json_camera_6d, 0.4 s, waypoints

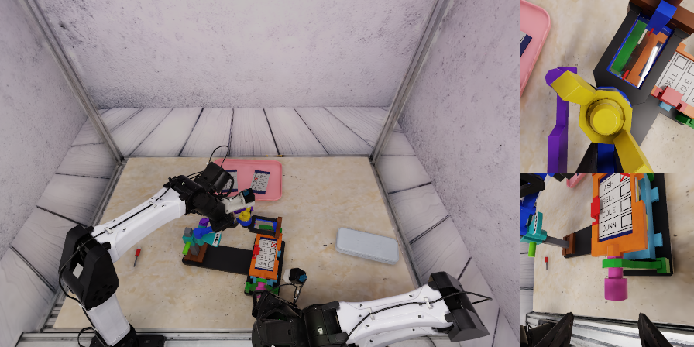R 14 331 715, -41 -4 91, 77 52 37, 55. L -83 149 842, 42 46 78, 35 71 -61, 12. Camera 892, 0 -66 -75
{"right": {"position": [0.014, 0.331, 0.715], "rotation": [0.490, -0.853, 0.180, 0.769, 0.520, 0.371], "gripper": 0.055}, "left": {"position": [-0.083, 0.149, 0.842], "rotation": [0.835, -0.532, -0.137, 0.351, 0.708, -0.613], "gripper": 0.012}}

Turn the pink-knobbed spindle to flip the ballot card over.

{"right": {"position": [0.022, 0.336, 0.715], "rotation": [0.433, -0.879, 0.198, 0.813, 0.476, 0.335], "gripper": 0.056}, "left": {"position": [-0.076, 0.167, 0.822], "rotation": [0.871, -0.421, -0.252, 0.162, 0.732, -0.662], "gripper": 0.010}}
